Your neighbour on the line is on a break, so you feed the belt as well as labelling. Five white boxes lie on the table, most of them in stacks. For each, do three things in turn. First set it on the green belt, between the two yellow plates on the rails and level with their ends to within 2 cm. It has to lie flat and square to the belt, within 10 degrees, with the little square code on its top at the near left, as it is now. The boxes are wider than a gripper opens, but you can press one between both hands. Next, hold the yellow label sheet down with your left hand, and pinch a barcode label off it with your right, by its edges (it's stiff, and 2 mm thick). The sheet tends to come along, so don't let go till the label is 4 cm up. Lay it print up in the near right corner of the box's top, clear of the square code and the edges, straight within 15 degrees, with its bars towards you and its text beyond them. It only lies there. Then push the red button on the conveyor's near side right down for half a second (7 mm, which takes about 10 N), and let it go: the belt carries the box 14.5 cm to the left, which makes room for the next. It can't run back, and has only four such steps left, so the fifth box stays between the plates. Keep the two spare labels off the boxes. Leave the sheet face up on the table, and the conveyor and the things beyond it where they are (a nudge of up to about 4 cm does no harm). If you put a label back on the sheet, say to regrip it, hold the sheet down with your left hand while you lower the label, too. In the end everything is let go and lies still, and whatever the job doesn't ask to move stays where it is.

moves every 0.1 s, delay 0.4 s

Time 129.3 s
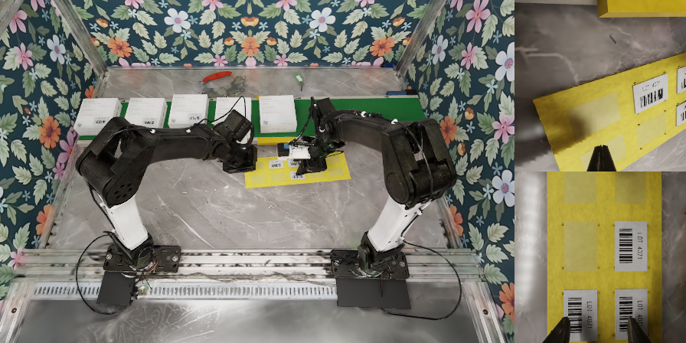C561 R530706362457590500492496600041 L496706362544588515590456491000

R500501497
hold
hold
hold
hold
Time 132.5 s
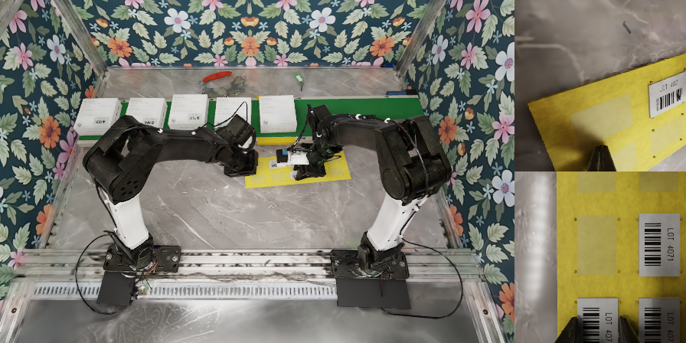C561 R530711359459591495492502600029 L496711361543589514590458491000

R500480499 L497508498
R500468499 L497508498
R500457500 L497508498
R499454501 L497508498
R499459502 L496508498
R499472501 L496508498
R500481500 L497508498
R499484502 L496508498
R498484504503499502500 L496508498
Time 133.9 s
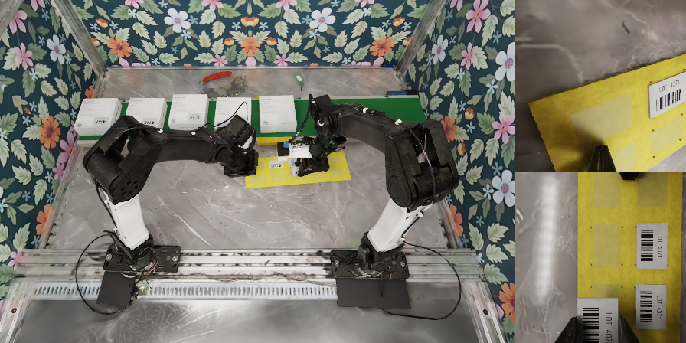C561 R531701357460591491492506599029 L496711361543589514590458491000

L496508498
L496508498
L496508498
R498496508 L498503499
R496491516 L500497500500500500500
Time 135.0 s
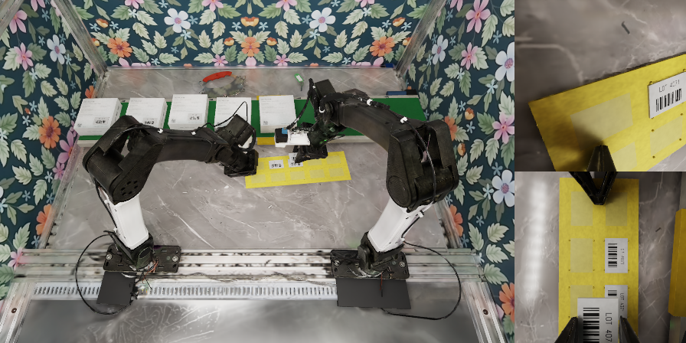C561 R527691366457590498491498600029 L496710361543589513590458491000

R495508551500503497500 L418476527499513528500
R498516544500503497500 L415487521497516531500
R502524530498503496500 L422501514494515529500
R504527521498502496500 L430509510493514526500
R506527514498502496500 L449512505495511518500
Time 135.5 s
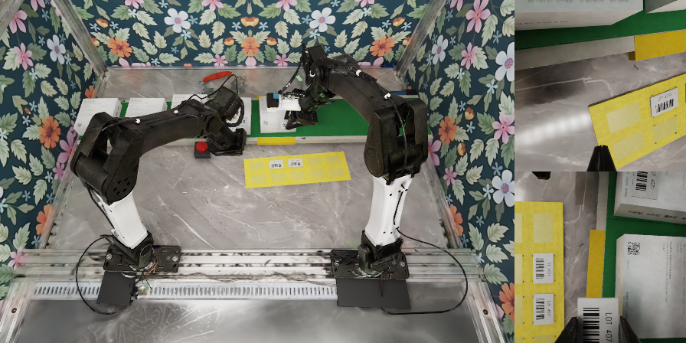C561 R521684390455589505494491599029 L483696372532594515595470487000

R506527511499502496500 L465511503497508511500
R506522509500502496500 L480506502498506505500
R506518509500502497500 L488504499498504503500
R507517507500502497500 L492503498498503502500
R507517506499502497500 L494502498
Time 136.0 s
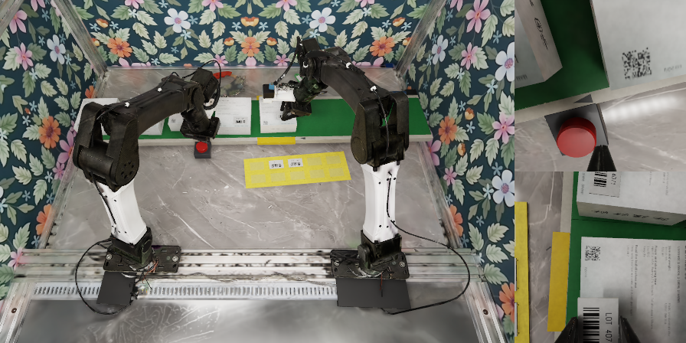C561 R519688399455589505495492600029 L458696381506599511597497476000

R507518506499502497500 L494502498
R507518506499502497500 L494502498
R506516505499502497500 L495502498
R505512502499501497500 L496501498
R502506501 L498501498
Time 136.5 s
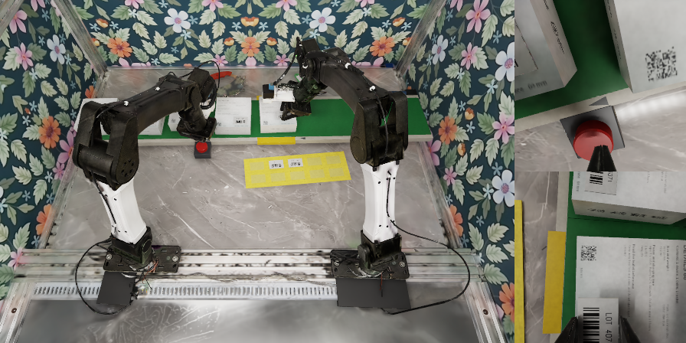C561 R519689400455589506495491599029 L456697382504599511596500472000

hold
hold
hold
hold
R500500500
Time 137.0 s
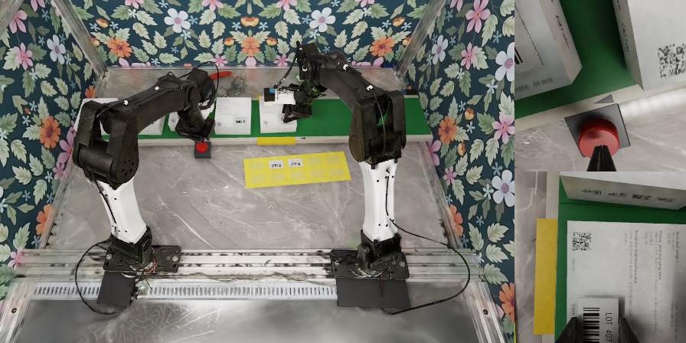C561 R521693402458591506496492600029 L455697382503600510596500471000

R500501501
R500500501499500501514
R500500501499500501508
R500499501500500501516
R500497501500500501509
R501486501500500501511
R502477501500500501505
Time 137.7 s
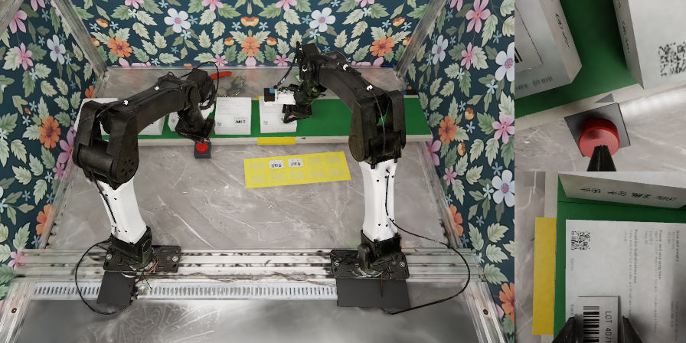C561 R521694402458591506496492600035 L454697381503600509596500471000

R502472501500500501506
R503474499
R502485496
R502493494
R500498495
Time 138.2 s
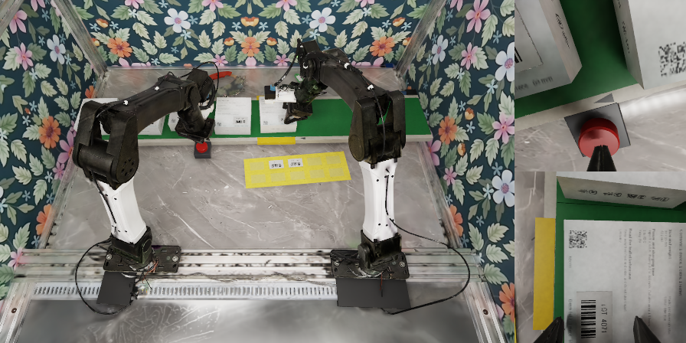C561 R522690403458591507497491600052 L454697381503600509596500471000

R500499496
R499498497
R499498498
R499498499
R499498500
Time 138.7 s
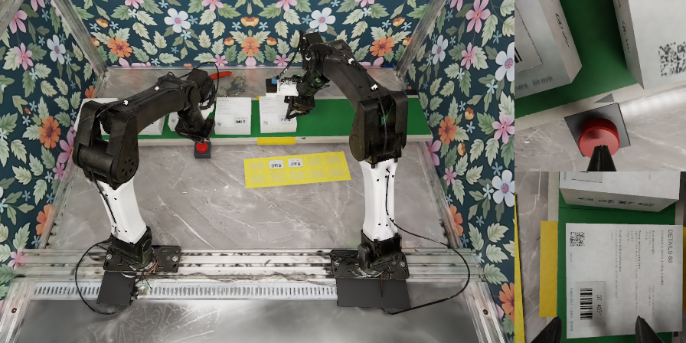C561 R523686403458591507497492600054 L454697381503600509596500471000

R499498500
hold
hold
hold
L499506500
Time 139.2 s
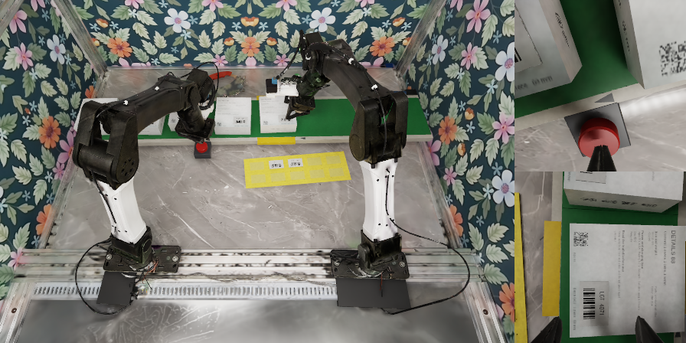C561 R523685402458591506497492600054 L454697381503600509596500471000

L499513500
L499517499
L500518501500500500500
L500515500499500500500
L499516497497500501500
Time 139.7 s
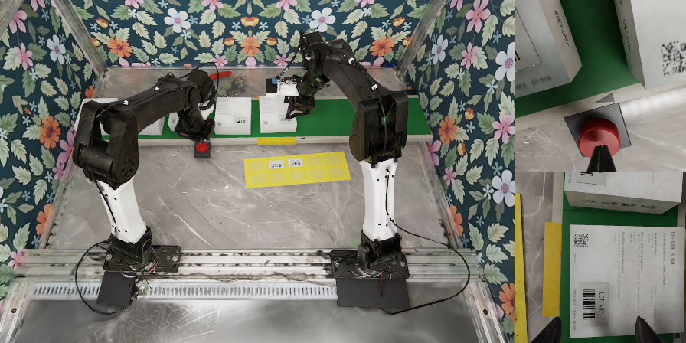C561 R522685402458590505496492600054 L454698381502600509596500471000

L498519495495500501500
L497522492494500502500
L496524489493500502500
L495526486491500503500
L494530483490500503500
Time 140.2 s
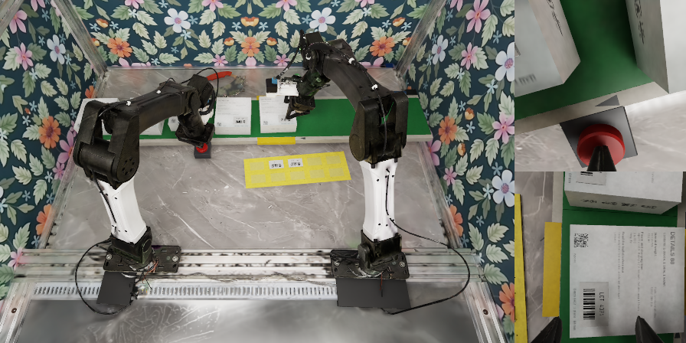C561 R522685402458590505496492600054 L454702380502600508596500471000

L493534481488500504500
L492538478487500504500
L491541475485500505500
L491541475485500505500
L491541475485500505500
L491541475485500505500
L492541475485500505500
L492540475485500505500
L491540475486500505500
L491540475486500505500
L492540476486500505500
L492539477486500504500
R505499495 L497511493495500501500
R511497490 L503484507504500499500
R519493483501501502500 L502474506503500499500
R523481480504501503500 L502463505
R528470476507501505500 L497451491505500498514
R530466475508500506500 L492443477507500498509
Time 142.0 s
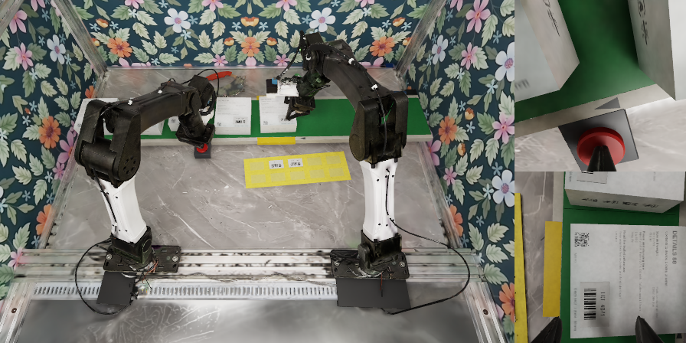C561 R523687401458591504497494600054 L454703380502600507596500471000

R533470470507500507500 L483449450510500497523
R535475468506500506500 L477464432512500497515
R532479469505500506500 L473482422511500497525
R527480471505499505500 L476487428512500497516
R521482476505498505500 L482487445513500496519
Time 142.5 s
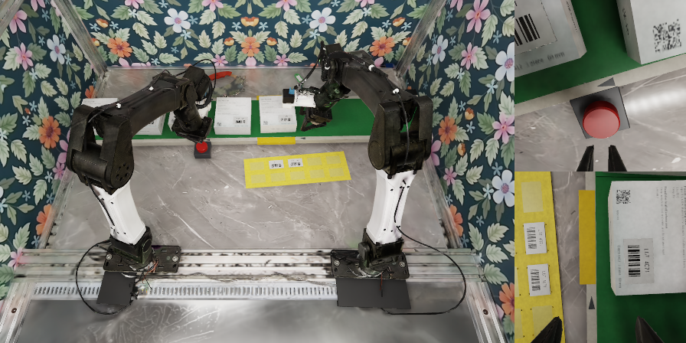C561 R535685390457590503501497600054 L453691378503599512596500471014

R517484477504498504500 L486488455513500497511
R512487481503498503500 L490491468509500498510
R508488484502498503500 L493495475505500499500
R503490488501497502500 L497497487
R500491491501497502500 L500498493
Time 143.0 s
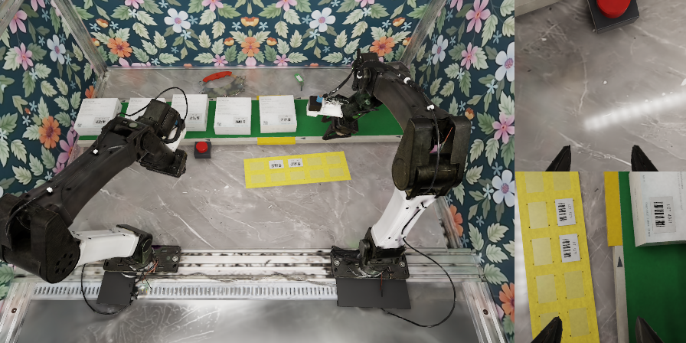C561 R549680379453588508505494600054 L440684348507597525596500472048

R498492492 L501497497
R498492494 L502497498
R498492494 L502497499
R498493494 L502497499
R499493495 L501497500
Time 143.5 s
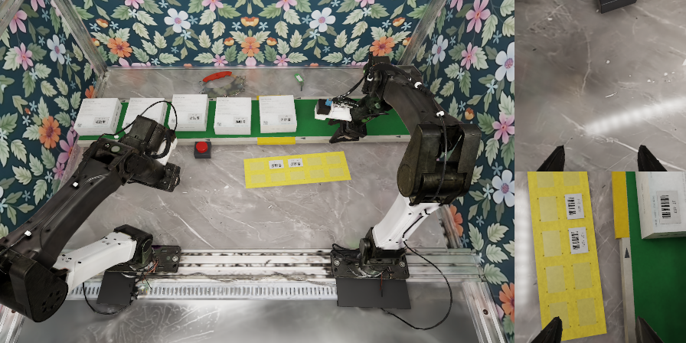C561 R552679376451587508504493600054 L438683341508595529596500472055

R499495496 L500498500
R499498498 L500499500
hold
hold
hold
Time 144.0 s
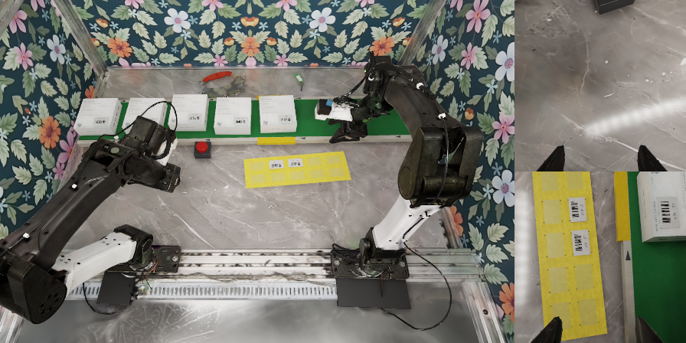C561 R552677374450586509503492600054 L438683340509595530596500472055

hold
hold
hold
hold
hold
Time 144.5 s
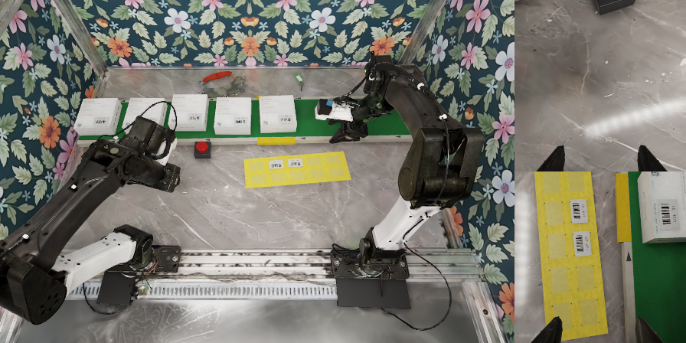C561 R551677374450586509503492600054 L438683340509595531596500472055

hold
hold
hold
hold
hold
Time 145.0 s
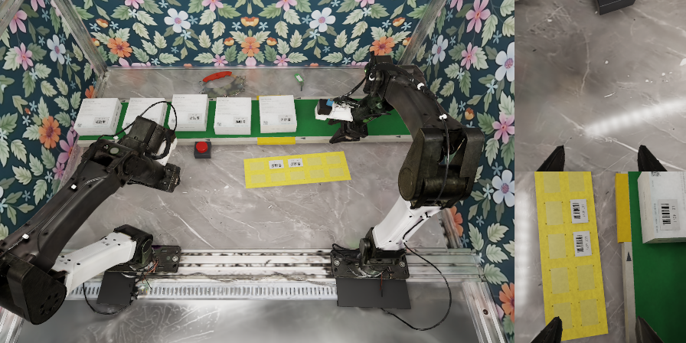C561 R551677374450586509503492600054 L438683340509595531596500472055

done
